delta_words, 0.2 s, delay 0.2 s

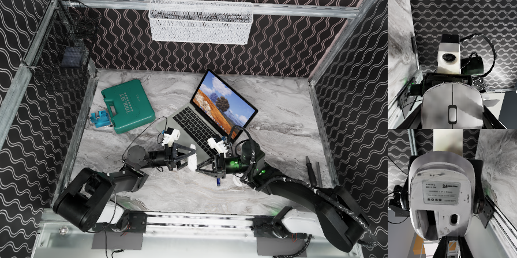R 37 787 269, -99 12 -6, 11 99 6, 13. L 12 778 313, 99 -10 8, -10 -99 1, 57. Camera 989, 2 88 47, 100 -2 0

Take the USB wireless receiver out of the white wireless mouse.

R right 7 up 1 near 1 close 6 L tipaway 0 close 10
